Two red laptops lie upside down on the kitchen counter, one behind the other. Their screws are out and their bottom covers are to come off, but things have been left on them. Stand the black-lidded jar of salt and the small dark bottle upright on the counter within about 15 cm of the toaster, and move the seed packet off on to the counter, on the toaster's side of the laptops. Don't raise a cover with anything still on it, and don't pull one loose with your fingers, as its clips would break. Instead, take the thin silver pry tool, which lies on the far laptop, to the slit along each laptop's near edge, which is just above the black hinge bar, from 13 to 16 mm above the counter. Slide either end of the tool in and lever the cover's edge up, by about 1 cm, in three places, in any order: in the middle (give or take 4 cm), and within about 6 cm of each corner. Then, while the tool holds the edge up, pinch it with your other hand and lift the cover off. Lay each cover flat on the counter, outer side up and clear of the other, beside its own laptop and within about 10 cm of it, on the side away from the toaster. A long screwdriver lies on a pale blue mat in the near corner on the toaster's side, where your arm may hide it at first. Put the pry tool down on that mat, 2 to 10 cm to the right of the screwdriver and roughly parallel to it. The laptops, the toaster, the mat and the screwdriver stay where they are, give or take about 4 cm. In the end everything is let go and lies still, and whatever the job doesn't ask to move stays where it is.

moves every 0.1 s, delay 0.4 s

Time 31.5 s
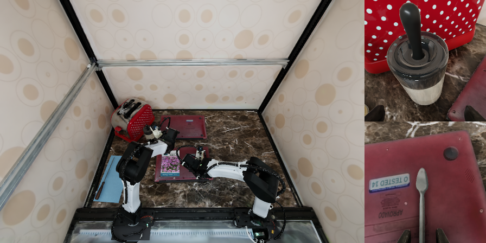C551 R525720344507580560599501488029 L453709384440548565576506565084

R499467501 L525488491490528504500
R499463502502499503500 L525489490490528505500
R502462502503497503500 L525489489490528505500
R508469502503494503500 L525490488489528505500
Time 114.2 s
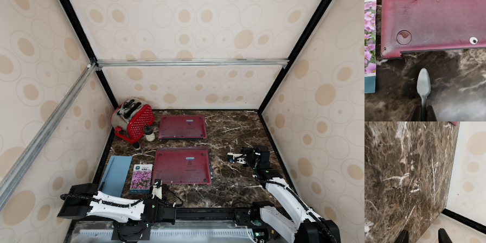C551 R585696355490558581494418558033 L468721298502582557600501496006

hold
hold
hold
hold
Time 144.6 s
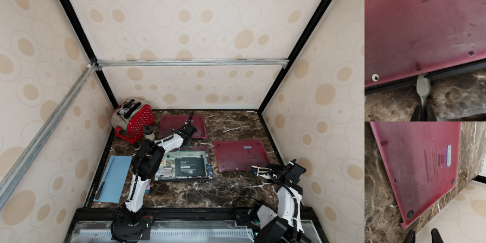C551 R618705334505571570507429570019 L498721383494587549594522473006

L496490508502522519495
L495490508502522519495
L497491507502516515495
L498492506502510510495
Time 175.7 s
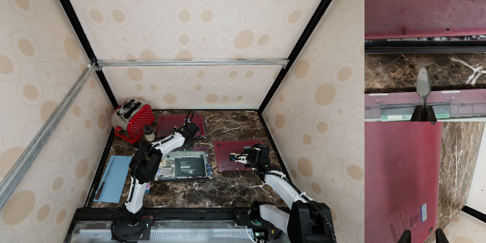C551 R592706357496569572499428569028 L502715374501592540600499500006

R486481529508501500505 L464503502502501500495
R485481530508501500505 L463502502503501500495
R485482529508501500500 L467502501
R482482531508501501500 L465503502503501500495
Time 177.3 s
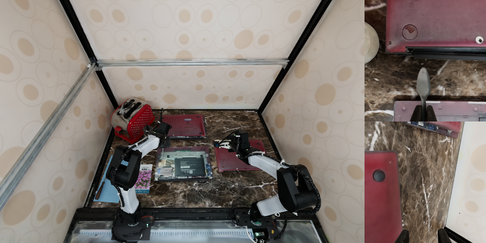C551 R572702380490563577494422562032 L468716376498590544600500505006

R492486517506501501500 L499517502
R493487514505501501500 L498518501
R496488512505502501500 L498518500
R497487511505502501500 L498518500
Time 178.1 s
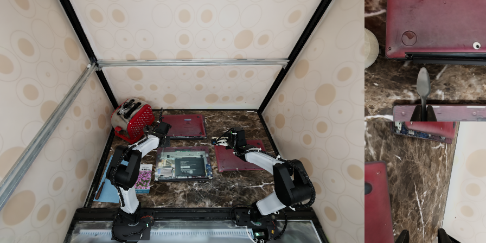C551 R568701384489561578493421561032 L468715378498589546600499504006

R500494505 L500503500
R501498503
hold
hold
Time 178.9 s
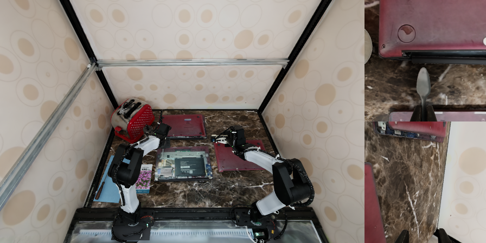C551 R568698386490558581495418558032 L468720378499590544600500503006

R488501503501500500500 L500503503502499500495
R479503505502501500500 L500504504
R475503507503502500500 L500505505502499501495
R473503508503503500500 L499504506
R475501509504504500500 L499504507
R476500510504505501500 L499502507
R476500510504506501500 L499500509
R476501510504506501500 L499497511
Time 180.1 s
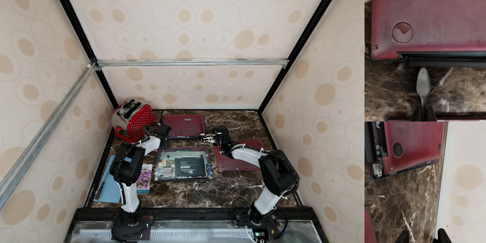C551 R550700391491555583495416554032 L468723378499590544600500503006

R476502509504505501500 L499492520504499500495
R477503507503505500500 L499492522505499500495
R479504506503505500500 L499492524505499500495
R482506503502505500500 L499490524506499499495
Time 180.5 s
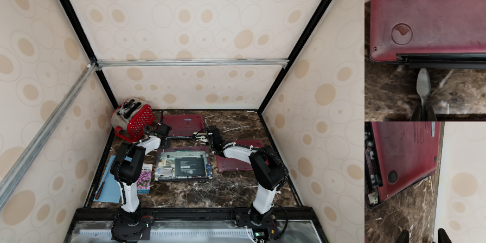C551 R541702394493552585496414552032 L468723379498590543600500503006

R484508501501504500500 L499488524507499499495
R487510498501504499500 L500486524508498499495
R488510497501503499500 L500484524508498499495
R489511495500503499500 L500482524509498499495
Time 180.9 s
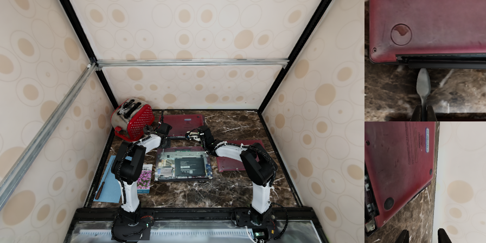C551 R531702396495549587498413549032 L468723379498591540600502503006

R489510495 L500479524509498499495
R489510495 L500477525509498499495
R490511493 L500474525509498499495
R495510495 L500475525510498499495
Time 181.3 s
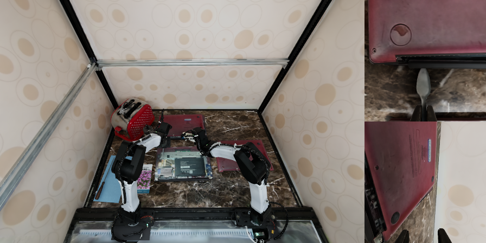C551 R526705395496548588499412548032 L468723379498592539600502502006

R496509495 L500473526511498499495
R496507496 L500473526511498499495
R495507496 L500471526511498499495
R496506497 L500472526511498499495
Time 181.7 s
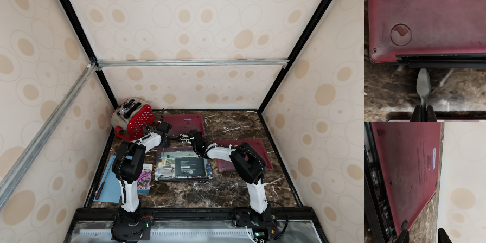C551 R521707394497548588499412548032 L468722379498593538600502502006

R497506498 L501472526511498499495
R497506498 L500476520509498500495
R496507497 L499480512506498500495
R495508496 L498482510505499501495
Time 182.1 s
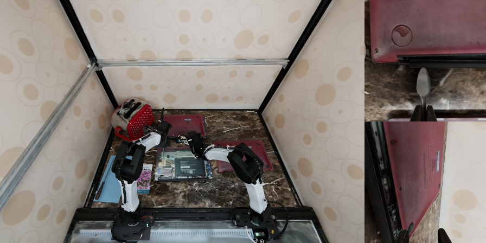C551 R519709392497548588499412548032 L468721380498592538600501502006

R497507497 L498482510505499501495
R500505499 L498482509505499501495
R502503500 L498483508505498501495
R502502500 L497484508504498501495
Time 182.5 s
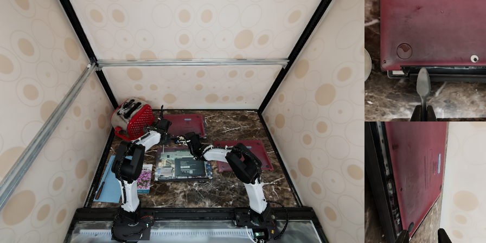C551 R517710391497548588500412548032 L469718384499591542600500503006

R502502500 L498485507504499501495
R502502500 L498488504503499500495
R502502500 L498493501
R501502500 L498496499
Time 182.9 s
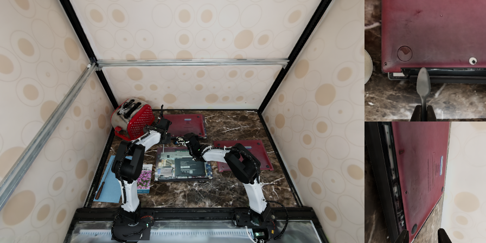C551 R516711391497548588500412548032 L469717384499590544600500503006

L499499499
hold
hold
hold
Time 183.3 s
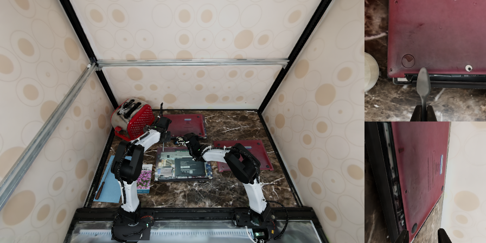C551 R517711391498547588500412547032 L468714386498589546600500504006

hold
L493504495500502504495
L486506490500504509495
L479509486500506513495
L476510486501507515495
L476510488502507515495
L476509490503507515495
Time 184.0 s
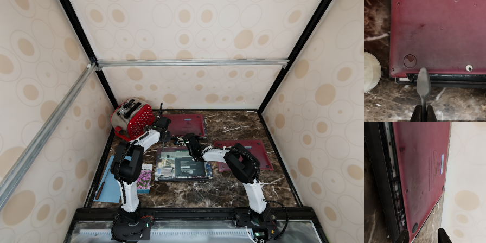C551 R517712391499548588499412548032 L468713386498588547600500504006

L478508492503507514495
L481507494503507513495
L487505498503505509495
L491506500503504507495
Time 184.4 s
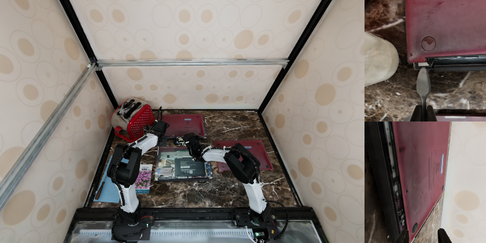C551 R517712391499547588499412547032 L460716380488588546599515497006

L493508501503503505495
L495507501502502504495
L496508501502501502495
L497508502
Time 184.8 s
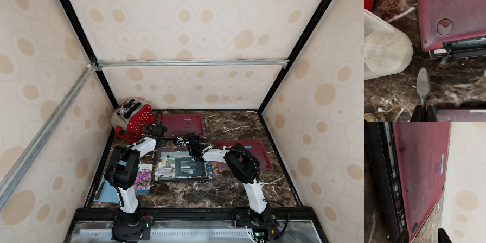C551 R517712391499547588499412547032 L455718377481586548596525492006

L497510501
L497512500
L498514501
L498515500
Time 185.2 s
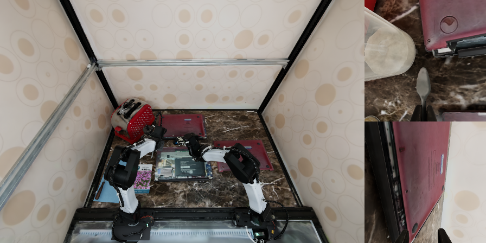C551 R517712391499547588499412547032 L454720377480585549595528491006

L499514499
L499514498
L499514498
L499514497498501502495
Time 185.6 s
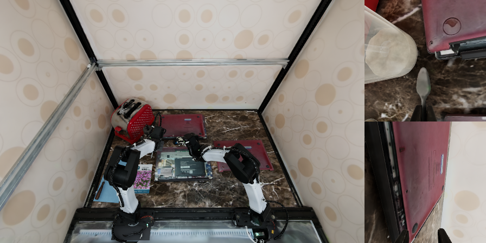C551 R517712391499547588499412547032 L453720378480584551596528491006

L499514497497501502495
L499514497497500502495
L500511498
L500505499
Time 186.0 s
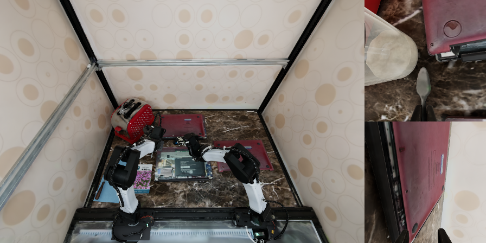C551 R517712391499547588499412547032 L453720378480583552596528491006

hold
hold
hold
hold
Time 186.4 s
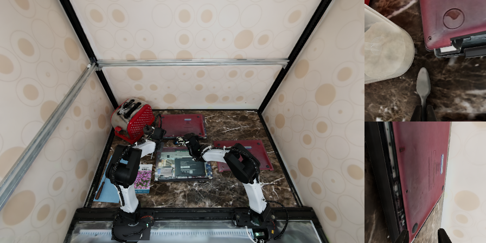C551 R517712391499547588499412547032 L453724378479584550595530490006

L502500500499499499495
L503501501498498499495
L504502501496496500495
L504501502495495500495
L505499502495494500495
L506499501495495500495
L505500500496495500495
L504501501496496500495
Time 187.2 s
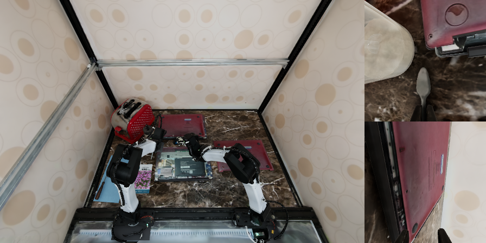C551 R517712391499547588499412547033 L452725378477585548595530492006

L503500502497497499495
L503499504
L503499505
L503498505
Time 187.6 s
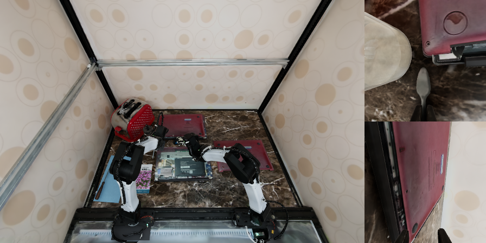C551 R517712391499547588499412547033 L454725379475586544595530494006

L502498507
L502498507
L502498508
L502498508
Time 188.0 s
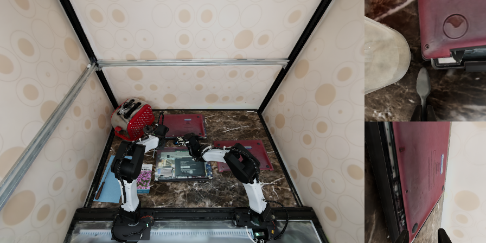C551 R517712391499547588499412547033 L454725380475587543595530495006

L502498508
L502498508
L502498508
L501498508
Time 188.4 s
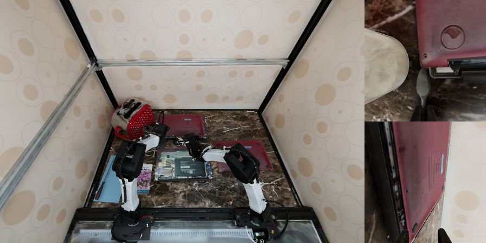C551 R517712391499547588499412547033 L455725382475587543595530495006

L500499505
L500499503
L500499502
L500499502
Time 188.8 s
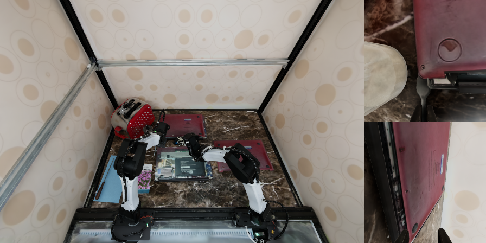C551 R517712391499547588499412547033 L455725384475587543595530495006

L500499502
hold
hold
hold
hold
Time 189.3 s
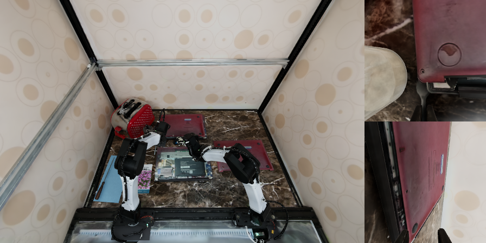C551 R517712391499547588499412547033 L455725385475587543595530495006

L501501499
hold
hold
hold
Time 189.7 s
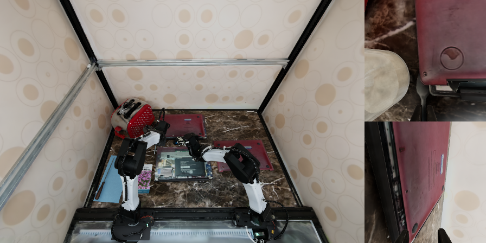C551 R517712391499547588499412547033 L455724386475587542595530496006

hold
L500498501
L500496500
L499495500
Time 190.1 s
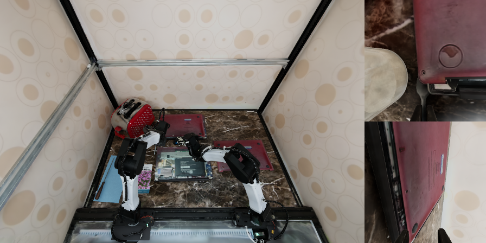C551 R517712391499547588499412547033 L455725386475588542596529495006

L499494500
L499493500
L500491501
L500491501
L500490501
L501490501501502499495
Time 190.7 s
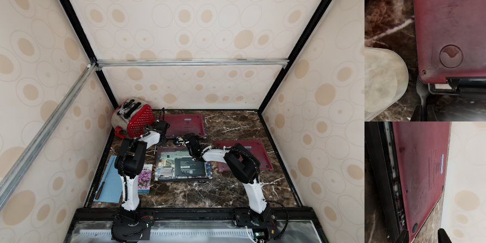C551 R517712391499547588499412547033 L455724386475588541595529495006

L501489501501503498495
L502488502501505496495
L503487503501507495495
L504485504502508494495
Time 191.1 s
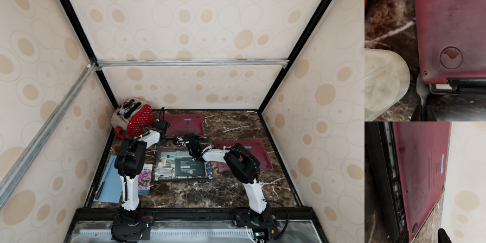C551 R517712391499547588499412547033 L455723386475588541596529495006

L505482505502509493495
L506482505503508495495
L506481505504506496495
L506481505505504498495
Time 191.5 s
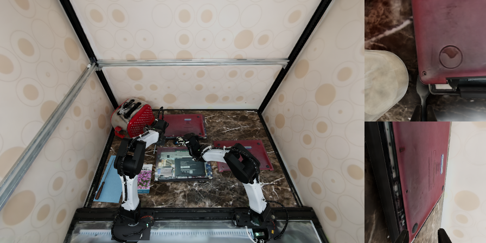C551 R517712391499547588499412547033 L455724386479590539596526492006

L506481505505503498495
L505481505505503498495
L505481505505502498495
L505482505505502498495
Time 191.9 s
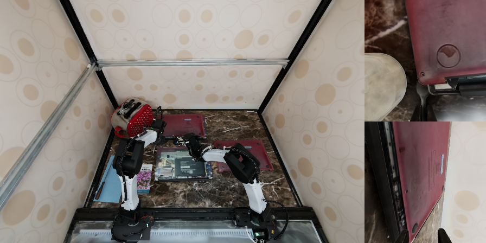C551 R517712391499547588499412547033 L455724386484591538597522487006

L505485505505501498495
L503485506505501499495
L502486506505500499495
L501487508506500500495
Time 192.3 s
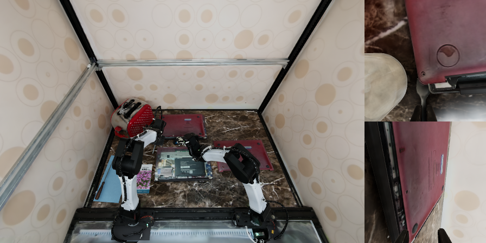C551 R517712391499547588499412547033 L455724386485591538597522485006

L501496506503499500495
L499512499
L498520495495499502495
L500500500500500500495
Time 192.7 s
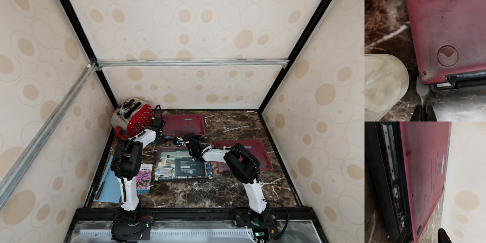C551 R517712391499547588499412547033 L455721386487591540597520485006

L500500500
L500498500
L500498500
hold
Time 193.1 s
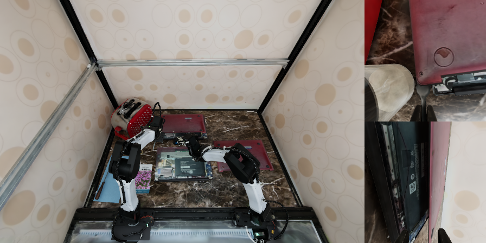C551 R517712391499547588499412547033 L456715389489588547597520486006

hold
hold
hold
hold
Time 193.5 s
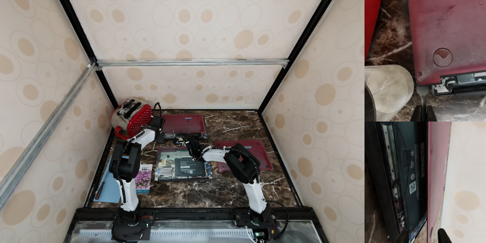C551 R517712391499547588499412547033 L456716389489588547597520486006

hold
L502499498499499500495
L504500497497499500495
L506501497496498499495
L506501497495497499495
L506502497495496499495
L506506496494496500495
L505511494493496500495
L505514494493496500495
L503515494493496499495
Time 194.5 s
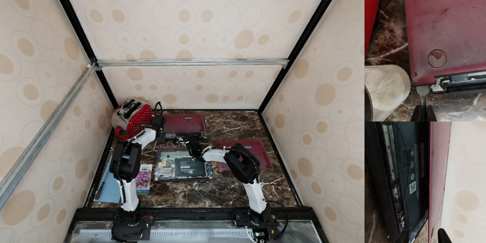C551 R517712391499547588499412547033 L458714389489588546597519487006

L503515495494497499495
L503515496495497499495
L504516496496497498495
L505516496496497498495
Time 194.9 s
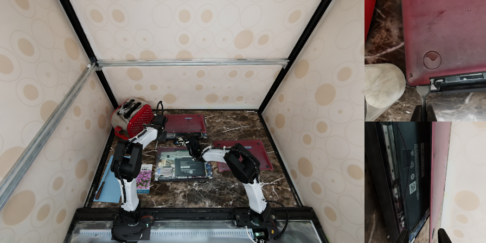C551 R517712391499547588499412547033 L460714389489589544598517488006

L505517495496497498495
L504517496496498498495
L503516496496498499495
L502516496496499499495
